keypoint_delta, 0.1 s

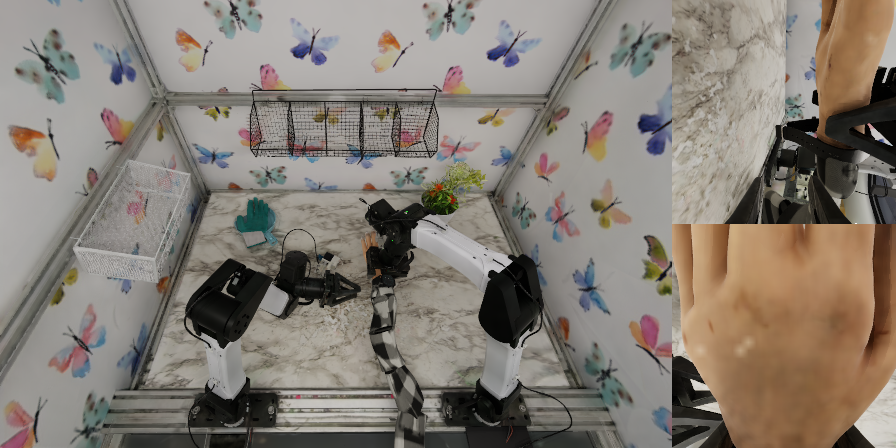R 129 748 425, -17 99 -1, 99 17 2, 59. L 55 779 390, 98 18 1, 18 -98 2, 31. Camera 881, 1 78 63, 100 -1 0

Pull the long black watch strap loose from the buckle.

R500500500538506501462494499 L502501500498506500499497499
